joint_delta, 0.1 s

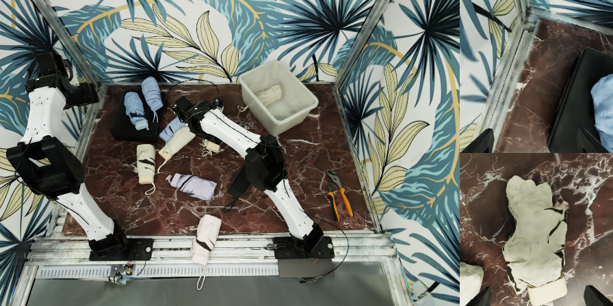R joints 45 138 129 -69 27 70, 413 9 90, 42 -19 -89, -45 -89 -3, 80. L joints 18 112 107 -49 0 0, 489 463 199, 55 18 -82, 31 -95 -1, 73. Camera -98 -43 881, 47 -2 -88, -1 -100 1

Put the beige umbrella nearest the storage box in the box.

R503530540480502475499 L500500500500500500501
